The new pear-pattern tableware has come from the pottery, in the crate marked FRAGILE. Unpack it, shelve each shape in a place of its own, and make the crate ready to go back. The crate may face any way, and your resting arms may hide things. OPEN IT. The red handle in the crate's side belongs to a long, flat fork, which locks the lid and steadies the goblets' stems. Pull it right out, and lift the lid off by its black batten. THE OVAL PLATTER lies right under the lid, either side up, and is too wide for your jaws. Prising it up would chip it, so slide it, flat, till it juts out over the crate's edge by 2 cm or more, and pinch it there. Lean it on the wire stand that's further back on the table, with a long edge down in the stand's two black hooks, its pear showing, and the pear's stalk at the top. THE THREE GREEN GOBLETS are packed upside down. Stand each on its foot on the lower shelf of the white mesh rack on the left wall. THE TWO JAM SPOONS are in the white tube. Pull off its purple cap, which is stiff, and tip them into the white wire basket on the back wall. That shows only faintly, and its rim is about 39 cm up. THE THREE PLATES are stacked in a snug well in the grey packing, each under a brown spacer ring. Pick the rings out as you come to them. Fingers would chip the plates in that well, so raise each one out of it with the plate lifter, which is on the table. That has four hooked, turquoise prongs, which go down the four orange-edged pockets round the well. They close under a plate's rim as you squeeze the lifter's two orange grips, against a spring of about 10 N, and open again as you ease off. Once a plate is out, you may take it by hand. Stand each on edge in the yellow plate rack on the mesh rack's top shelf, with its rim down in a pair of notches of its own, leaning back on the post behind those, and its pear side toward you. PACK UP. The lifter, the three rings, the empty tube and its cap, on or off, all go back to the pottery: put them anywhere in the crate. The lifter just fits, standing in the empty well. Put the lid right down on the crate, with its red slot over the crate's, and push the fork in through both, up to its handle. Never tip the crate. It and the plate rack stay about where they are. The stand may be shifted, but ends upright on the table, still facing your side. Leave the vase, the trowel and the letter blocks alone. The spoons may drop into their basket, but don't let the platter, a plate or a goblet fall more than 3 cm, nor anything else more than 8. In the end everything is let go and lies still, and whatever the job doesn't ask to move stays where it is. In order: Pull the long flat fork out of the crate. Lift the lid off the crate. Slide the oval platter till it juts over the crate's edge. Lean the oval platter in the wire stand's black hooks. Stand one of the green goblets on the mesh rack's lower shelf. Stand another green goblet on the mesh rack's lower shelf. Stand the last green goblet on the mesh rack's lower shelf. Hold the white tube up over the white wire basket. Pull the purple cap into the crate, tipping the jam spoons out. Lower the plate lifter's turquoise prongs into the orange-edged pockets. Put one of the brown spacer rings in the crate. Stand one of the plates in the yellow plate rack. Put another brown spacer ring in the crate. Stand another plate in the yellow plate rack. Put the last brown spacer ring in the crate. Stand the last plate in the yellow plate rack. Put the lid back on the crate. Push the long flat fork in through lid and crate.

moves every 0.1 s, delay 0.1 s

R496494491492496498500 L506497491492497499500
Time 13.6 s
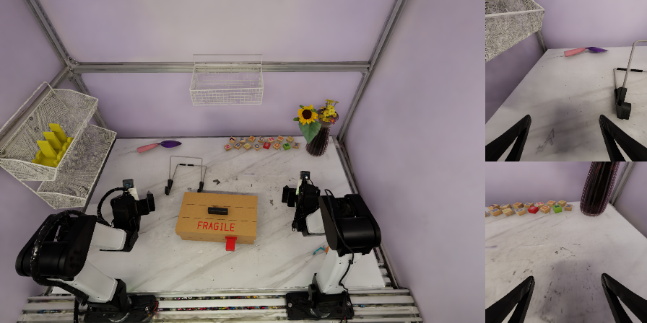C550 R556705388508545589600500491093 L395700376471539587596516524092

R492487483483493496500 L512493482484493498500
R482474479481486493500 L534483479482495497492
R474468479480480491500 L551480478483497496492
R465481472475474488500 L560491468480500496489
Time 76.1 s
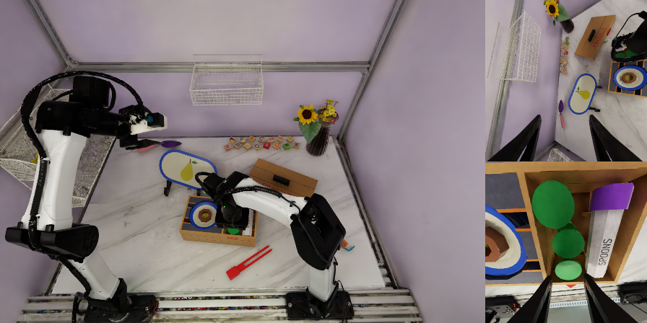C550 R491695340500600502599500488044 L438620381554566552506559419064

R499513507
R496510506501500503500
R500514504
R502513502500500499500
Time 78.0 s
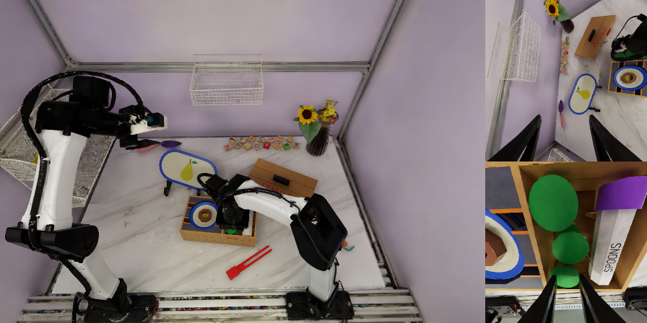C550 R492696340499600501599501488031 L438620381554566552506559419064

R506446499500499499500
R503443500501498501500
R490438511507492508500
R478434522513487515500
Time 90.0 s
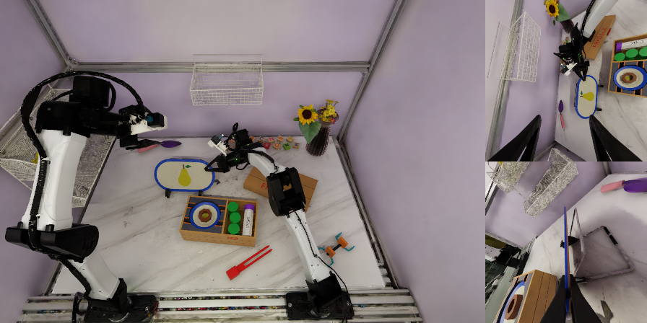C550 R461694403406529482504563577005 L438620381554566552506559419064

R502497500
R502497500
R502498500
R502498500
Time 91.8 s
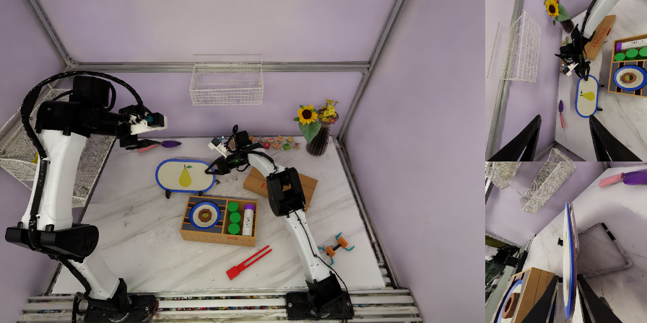C550 R461696402407531482506563577027 L438620381554566552506559419064

R499490500
R499494498
R500496498
R500488505501503507500
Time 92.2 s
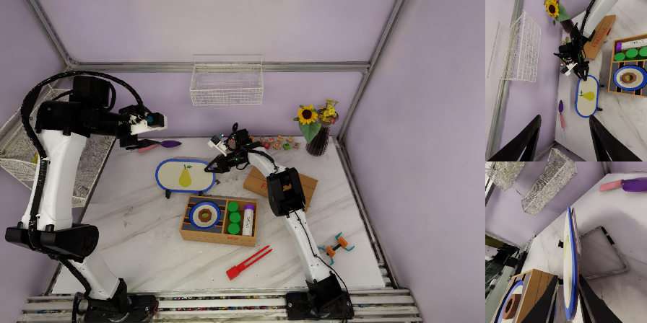C550 R461694403406530482506562578027 L438620381554566552506559419064

R501478513502506513500
R503479512501508515500
R504473514503508516500
R508477511503507515500
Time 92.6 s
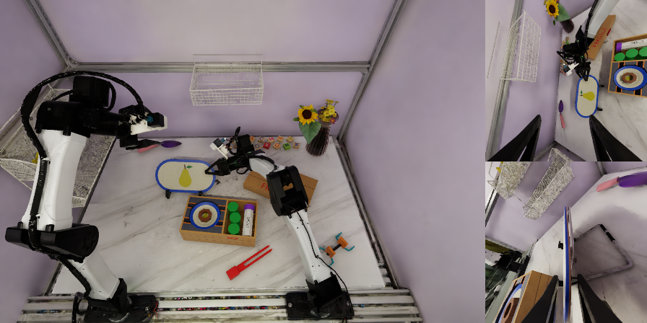C550 R461697403404524486506568573027 L438620381554566552506559419064

R509483507501506513500
R513488503501505509500
R516490500501503507500
R522486501501502504500
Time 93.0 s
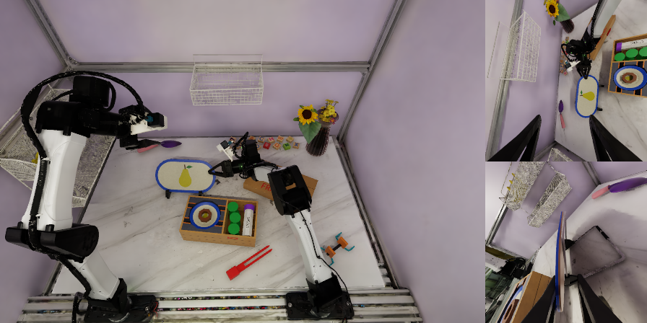C550 R465699404401515491504572569027 L438620381554566552506559419064

R528483503501502503500
R530476505500504500500
R529470505499505497500
R525468499497510489500
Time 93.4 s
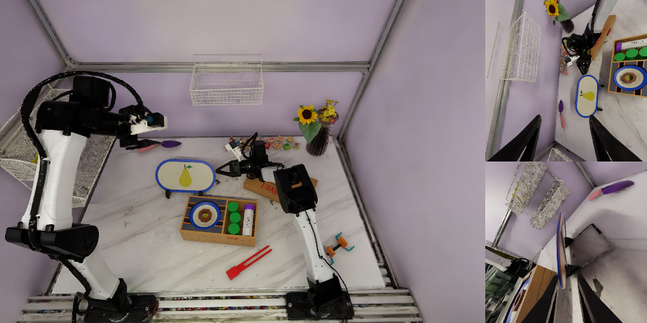C550 R473698405401513494506575566027 L438620381554566552506559419064

R522469493496514482500
R520482468489519470505
R520497447484523460505
R524512429478526453508
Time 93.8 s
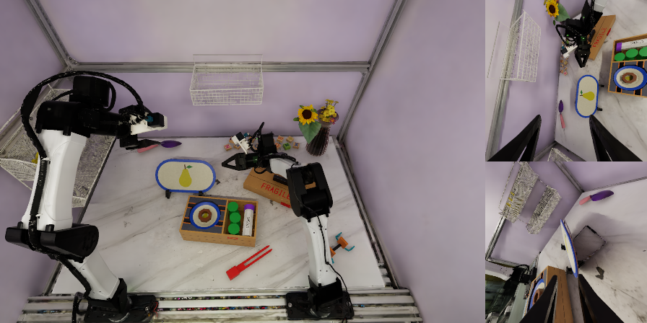C550 R481686401404529506527576559030 L438620381554566552506559419064

R526520422476527450505
R531522421476529448507
R539523423475531447505
R542517425476532447507
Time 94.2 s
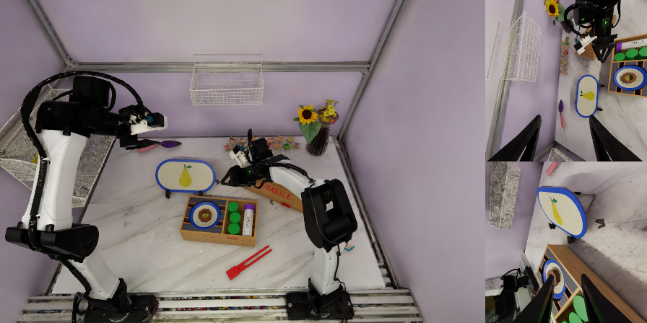C550 R484684376428568514568565534039 L438620381554566552506559419064

R543511425477533448500
R535508432481530451506
R525503439486526455505
R518509454491520464505
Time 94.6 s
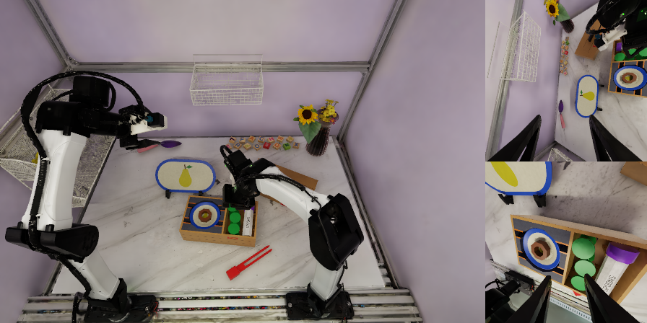C550 R488685353468594507595532504047 L438620381554566552506559419064

R516522465493516470500
R520531480495512477500
R519530491497508483500
R518523498500505489500
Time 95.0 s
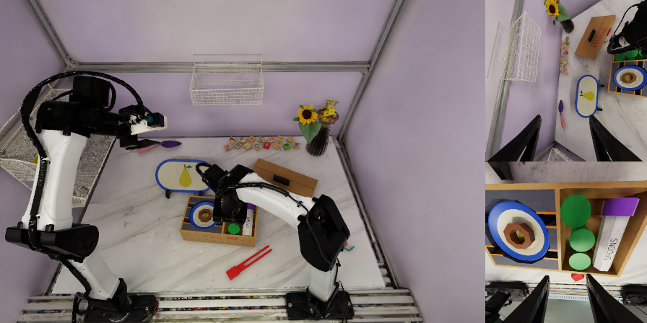C550 R487688342490599502599510492050 L438620381554566552506559419064

R516520498500503491500
R512516500501502492500
R509511502502501494500
R508510502502501494500
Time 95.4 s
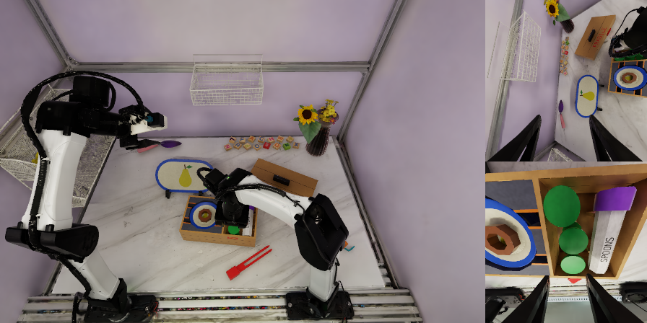C550 R490692341494600501599506489050 L438620381554566552506559419064

R509510502501501494500
R509510501501501494500
R509510501501501494500
R508508501501501495500
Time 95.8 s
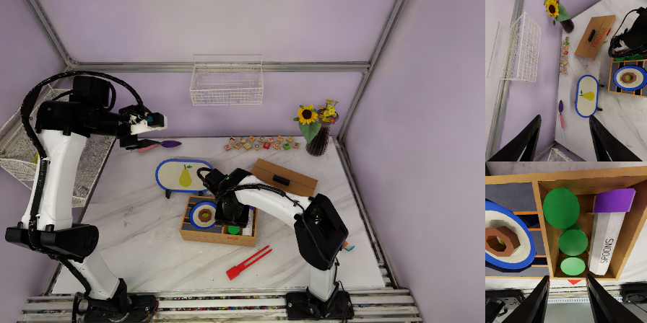C550 R490693341495600501599505488050 L438620381554566552506559419064

R505505501501500496500
R502502501
hold
hold
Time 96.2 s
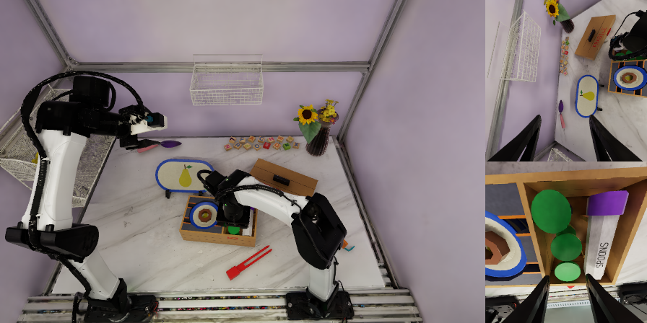C550 R492694341499600502599501488050 L438620381554566552506559419064

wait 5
R498504500
R497508501501499502500
R497512501
R497514501
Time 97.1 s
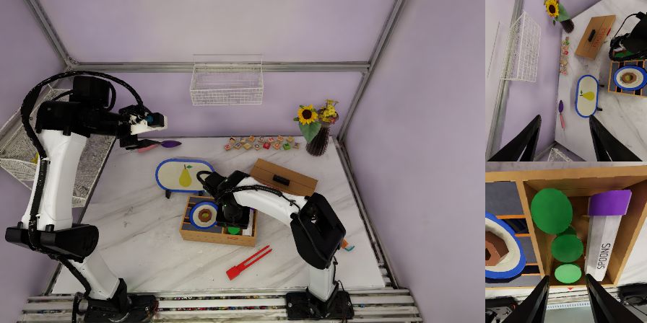C550 R492696341500600502599500488050 L438620381554566552506559419064

R498512501500500501500
R499513500
R499510499
R499506499
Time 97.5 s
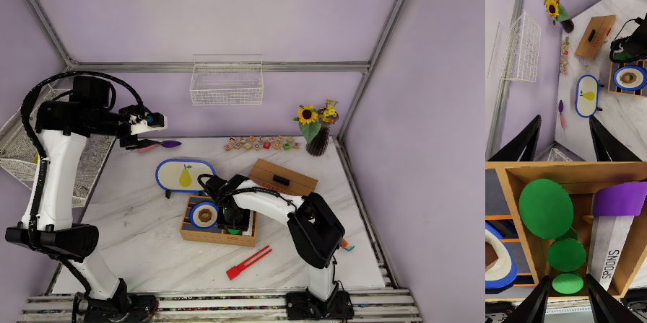C550 R492700341500600502599500488050 L438620381554566552506559419064

R498502501
R499502500
R499502500
hold
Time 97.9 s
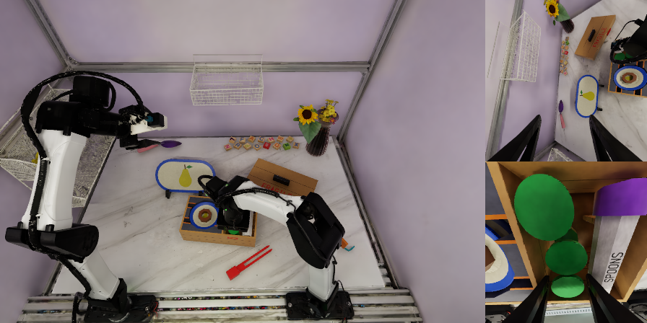C550 R492700341500600503599501488050 L438620381554566552506559419064

hold
hold
hold
hold
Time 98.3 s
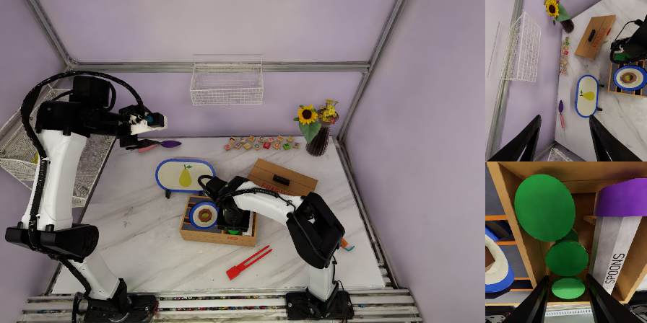C550 R492701341499600503599501488050 L438620381554566552506559419064

R500500499499500500492
R500500500499500500492
R500500500499500500495
hold
hold
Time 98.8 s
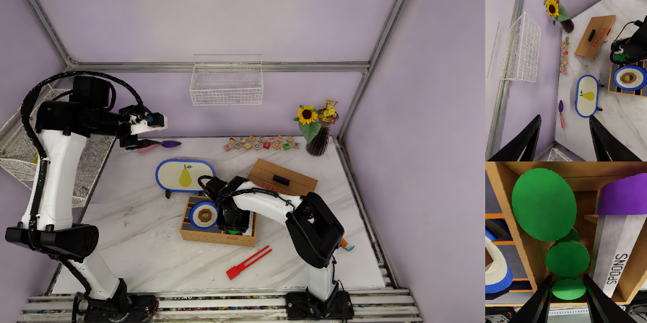C550 R492701341499600502599501488043 L438620381554566552506559419064

hold
R501498501500500500487
R500498500500500500487
R500498500500500500491
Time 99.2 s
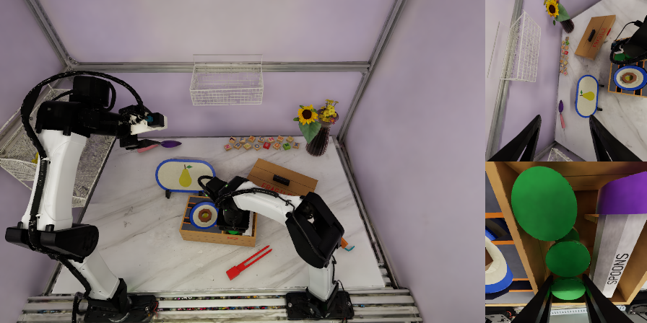C550 R492701341499600502599501488039 L438620381554566552506559419064

R500498500500500500491
R500498500500500500491
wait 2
R504485497499500498490
R508471494498500497490
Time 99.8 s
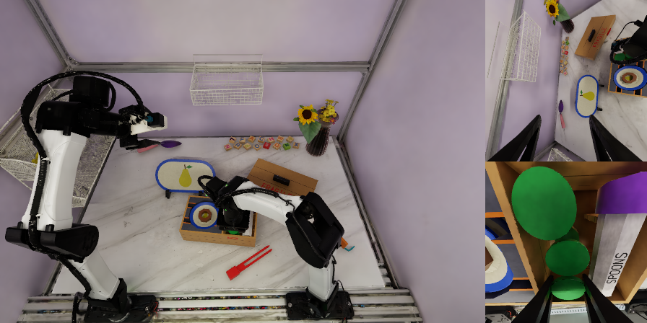C550 R492700341499600501599501488039 L438620381554566552506559419064

R509459493498500497490
R510453493
R509448494500499499490
R507444495501498500490
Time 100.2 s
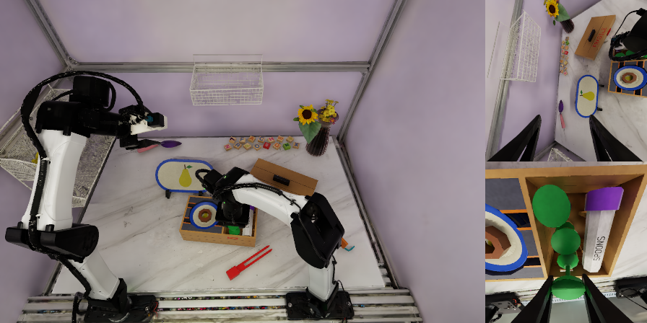C550 R492690340501600499599499488039 L438620381554566552506559419064

R494441507507492507490
R483439517513487513490
R475443528520478521490
R470446534525472527490
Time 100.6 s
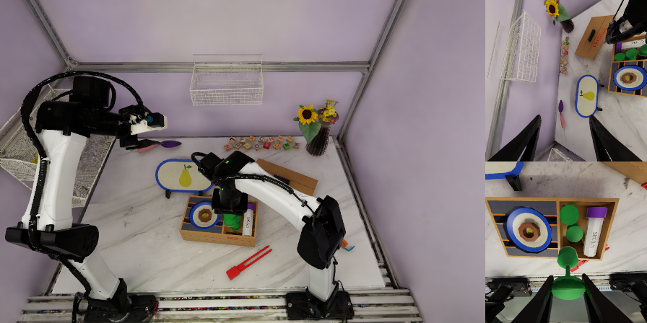C550 R488673344492600507600508496039 L438620381554566552506559419064

R468446539530467532490
R462442543534465536490
R459441543537463537490
R456438542539461538490
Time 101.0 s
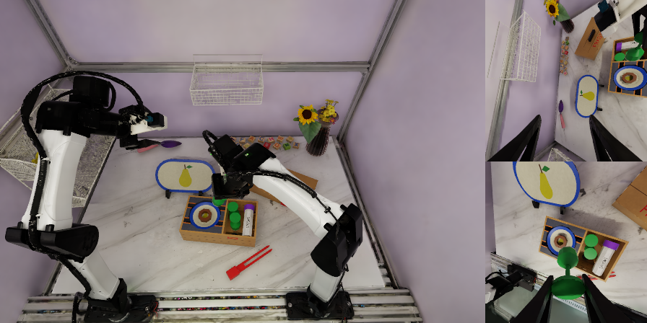C550 R482659353463590522591531527039 L438620381554566552506559419064

R455439542540461539490
R456438541541461540490
R458433538542461540490
R459428535543460541490
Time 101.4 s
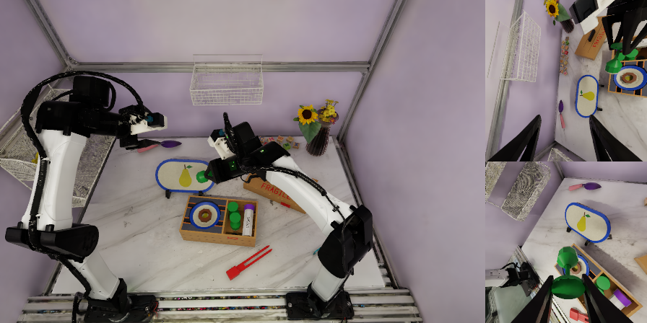C550 R473648366428564527564544563039 L438620381554566552506559419064

R460432533542460540490
R463435530541461539490
R467445534538466535490
R471453536535471530490
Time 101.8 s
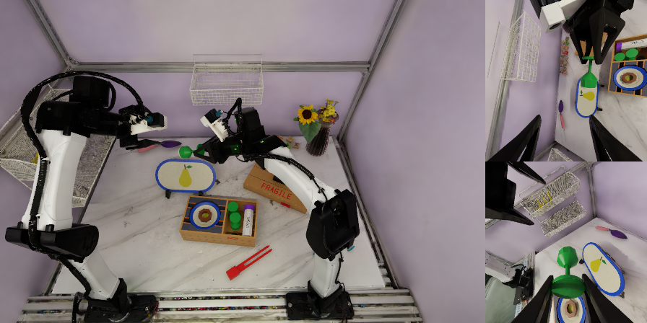C550 R462637380405529514525538589039 L438620381554566552506559419064

R481463522528479522490
R491472506520486514490
R499475493514491509490
R500473492513494508490
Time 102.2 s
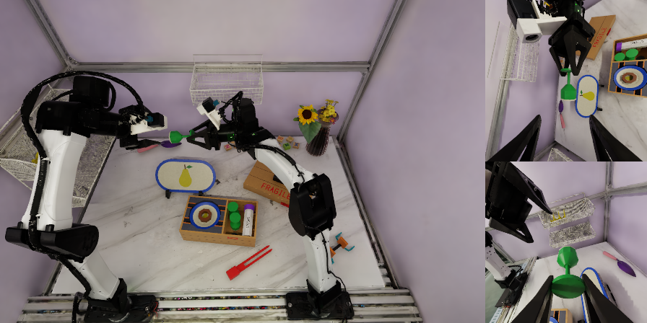C550 R456632389401511500503525597039 L438620381554566552506559419064

R501478495511497506490
R501482496510498505490
R501485497508499504490
R501487498506499503490
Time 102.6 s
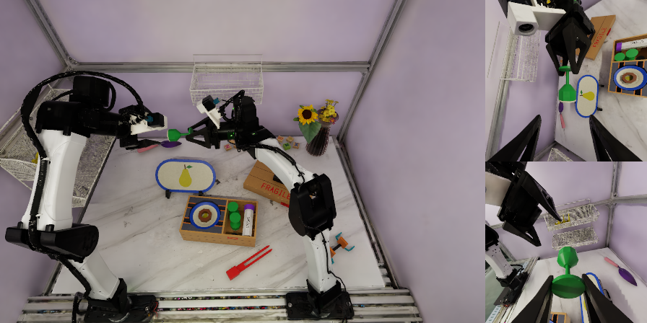C550 R456629388400507497499519598039 L438620381554566552506559419064

R501490498504500502490
R501493499
R501494499
R501495499
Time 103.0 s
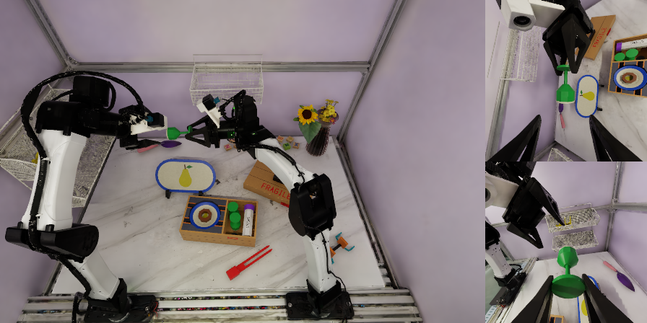C550 R456628388400505497497515599039 L438620381554566552506559419064

R501496499
R501496499
R501497500
hold
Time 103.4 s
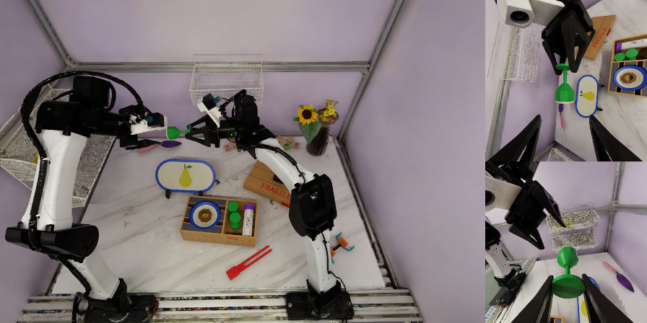C550 R456626387400505497497514599039 L438620381554566552506559419064

hold
R500502501
R500502501
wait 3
L506504509502499500500
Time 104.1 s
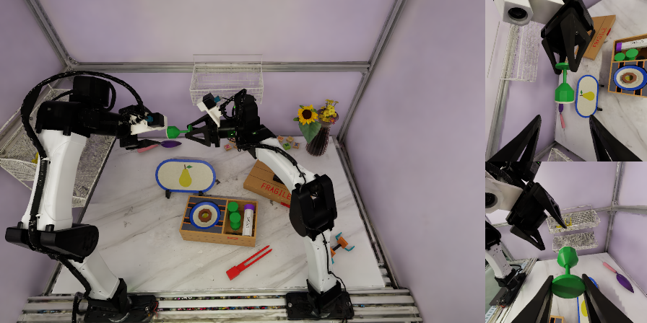C550 R456626387400505497497514599039 L438620381554566552506559419064

L512508517503498500500
L518516521502498500492
L520517520502499500492
L516515519502499500492
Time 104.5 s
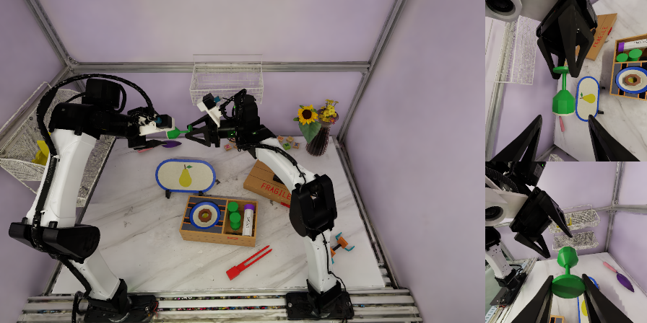C550 R456626387400505497497514599039 L442625384554567551505558419059

L512512517
L509511515501498500494
L508514513499499501500
L505508508500499500500
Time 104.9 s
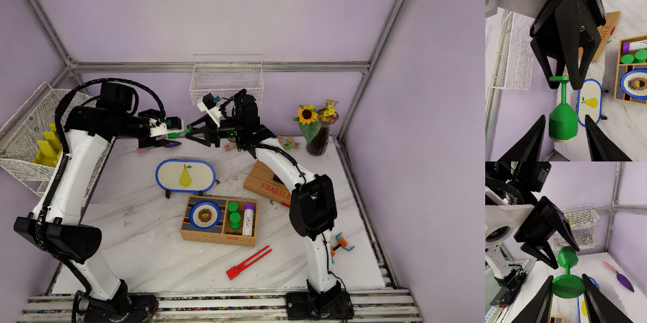C550 R456626387400505497497514599039 L446629388554567551505559419051

L502503504
L500500502501499500480
L500498502501499500480
L500499501500499500489
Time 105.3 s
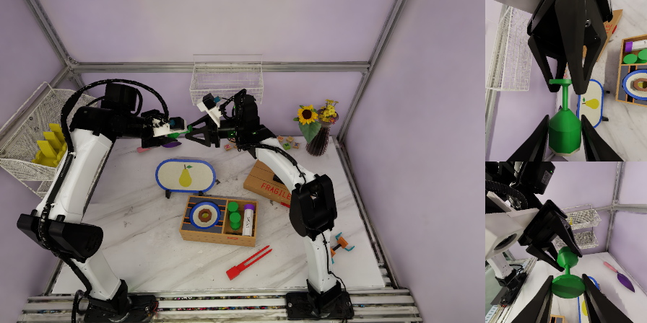C550 R456626387400505496497515599039 L447630389554567551505559419040

L500499500500499500491
L500499500500499500491
L500499500500499500491
R500500501500500500521
R500500501500500500521
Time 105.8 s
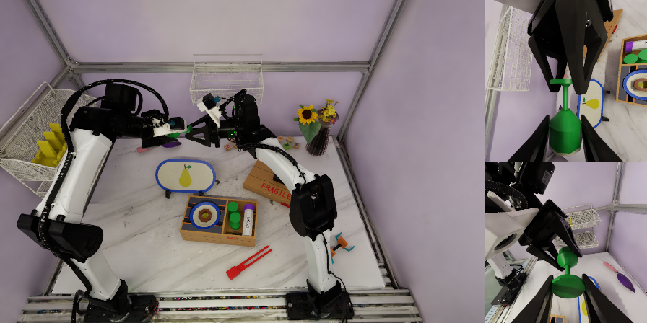C550 R456626387400505496497515599042 L447630389554567552505559419039

R500500501500500500515
R500502500
R500503500
R500503499
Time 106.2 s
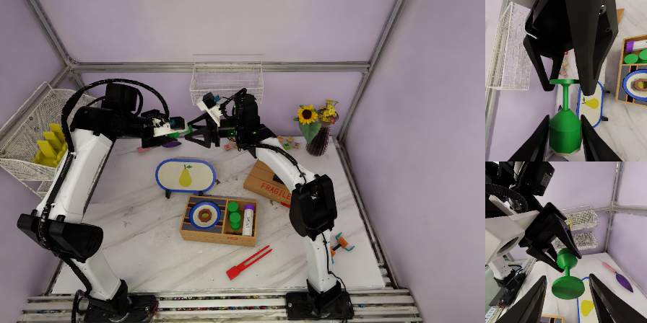C550 R456626387400505497498514599059 L447630389553567552505558419039

R505504497499498499500
R511505494499497499500
R527514499494504495500 L475509506501497508490
R542522502489510491500 L450518512501493516490
R545532495482518484500 L431534521500488528490
R540539488478524478500 L420548528498484538490
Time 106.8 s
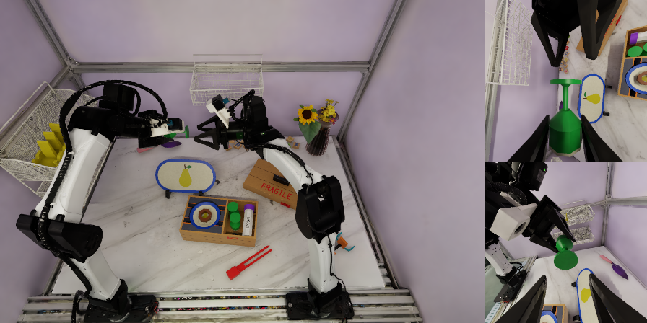C550 R465630389401510503505520598059 L441632391546570555504560420039

R530550473473528472500 L421557528495484547490
R523560463469529469500 L420562526491484554490
R522568459466531467500 L417554520489484558490
R525572459464533466500 L415542513488485560490
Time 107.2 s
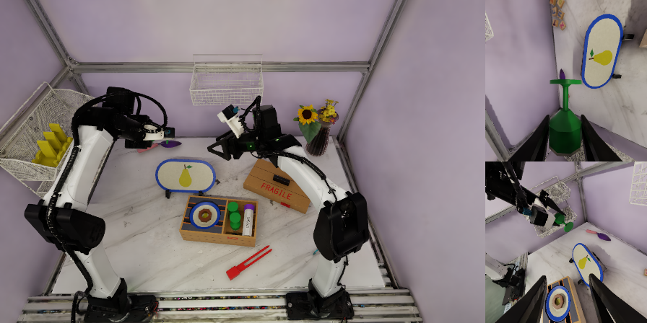C550 R475639382410535525537535586059 L420646399505582557492557418039

R530572461464535465495 L418527505487486561490
R534571461464536465495 L422515499485487562490
R535568460465537465495 L430502495484488563490
R534566459465537466500 L436494493482488563490
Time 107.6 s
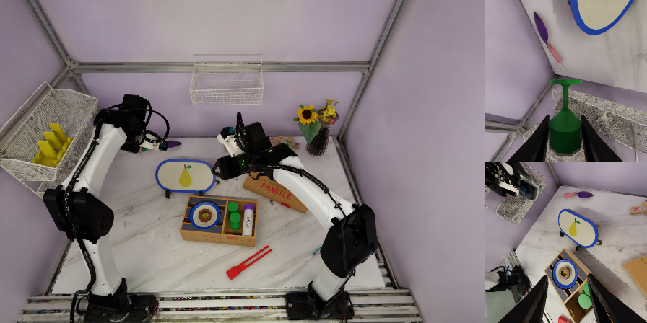C550 R480655371435569532572541557054 L398654403453576545476539411039

R533562458466537466500 L450494493481490556490
R532560459467536466500 L461496495481491550490
R525559465470533468500 L475498496485494535490
R520556468473530470500 L485498496490496523490
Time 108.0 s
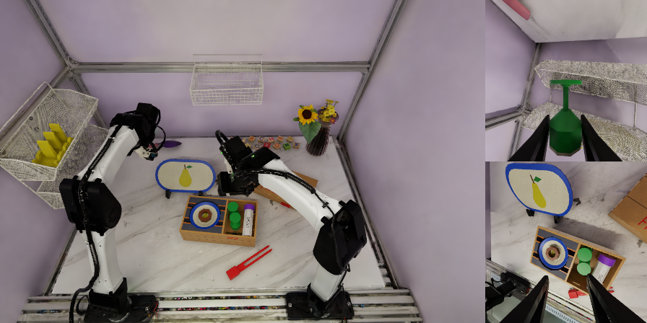C550 R487671359468592522594528519053 L385655402419550530472512405039

R517555474479523475500 L491496496494498514490
R517554477482518479500 L494497496495499510490
R516543483488512485500 L495500496495499508490
R514534487492507489500 L496500496495499506490
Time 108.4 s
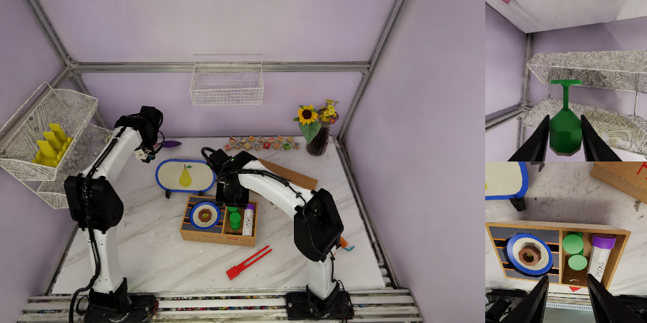C550 R489686355491599508599510494053 L383654402413541527472505404039

R512526489494504492500 L497499496496499505490
R510521491495503493500 L498500498497499503490
R508518492496502494500 L499502499
R508516492496501494500 L500503499
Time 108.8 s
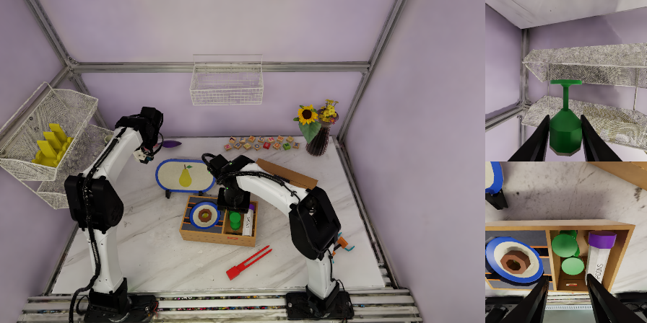C550 R491690353495600505599506490053 L382653402411538526473503404039

R508515492496501494500 L500503500
R508514492496501494500
R508514492496501494500
R508514491495500494500
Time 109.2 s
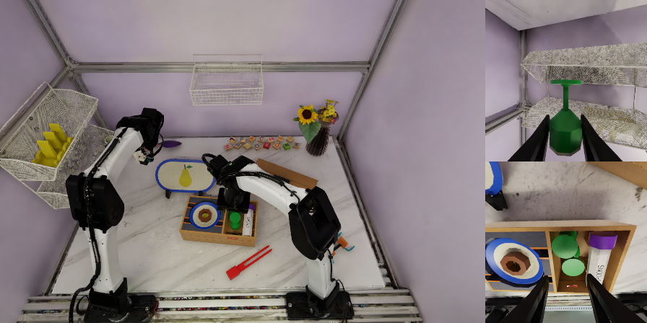C550 R491691353495600506599506489053 L382654401411538525473500404039

R507512492496500495500
R505508494497500496500
R504504495498500497500
R502501496
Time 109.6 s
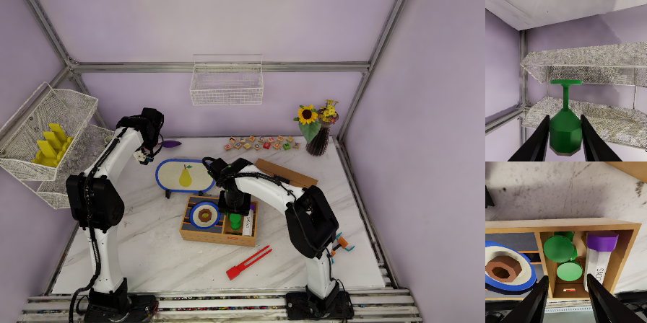C550 R492694352498600503599502488053 L382654402411538525473500404039

R501500497
hold
hold
hold
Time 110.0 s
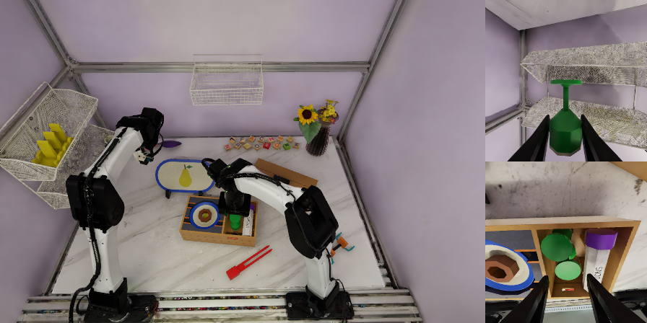C550 R493694351500600502599501488053 L382654402411538525473500404039

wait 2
R498503502501500501494 L477499497502493503490
R497507503501500502494 L454498493504485506490
R496512503 L442505492503482506490
R495513505 L435511490500481505490
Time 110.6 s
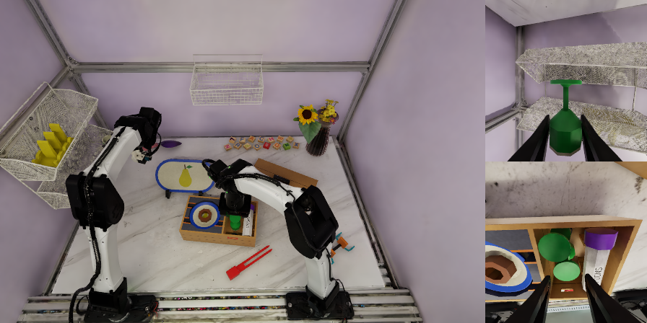C550 R493695351500600502599500488048 L377654402409536521479502402039

R496515504501500502500 L447520491498485498490
R497515502501500501500 L461526495498490492490
R497511502 L472532500499495484490
R496505504 L478537503499498477490
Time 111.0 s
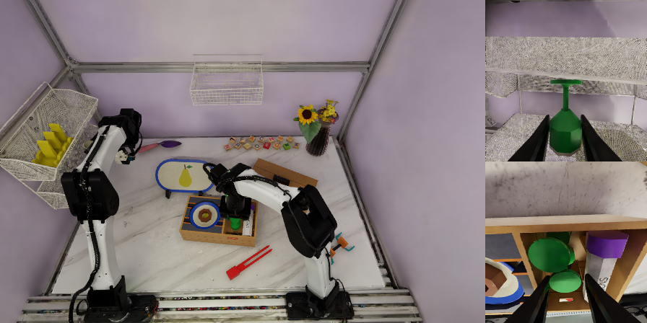C550 R494700351501600501599499488048 L360660400408538506495502400039

R496502504501500502495 L477532503501499476490
R496501504501501502495 L476526501503500477490
R496501504501501502485 L483523496500501482490
R496501503501500502487 L491521495499502488490
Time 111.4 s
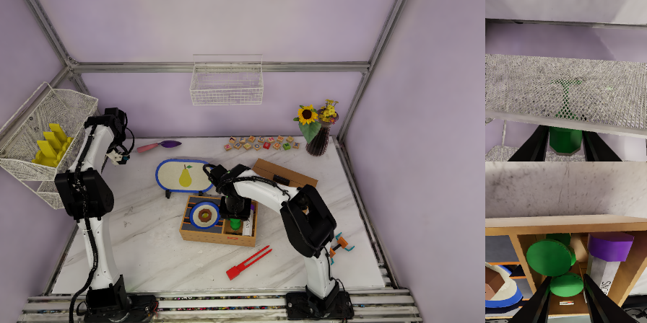C550 R493700351501600501599499488041 L352669401417556504499504400039

R497501503501500502491 L502517498498503493490
R497500503501500501491 L507512499497503496490
R498500502500500501491 L506501501499503497514
R498500501 L507502500500503496509
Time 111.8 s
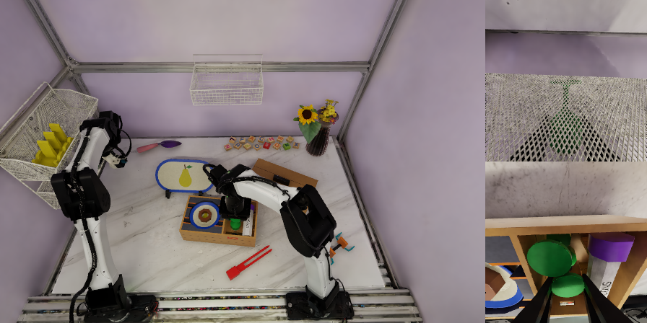C550 R493700351501600501599499488039 L350674400420560502499502400040

R498500502 L506502500500502497505
R498500502 L505501500500502497500
R498500501 L504500499
R498500501 L503499499
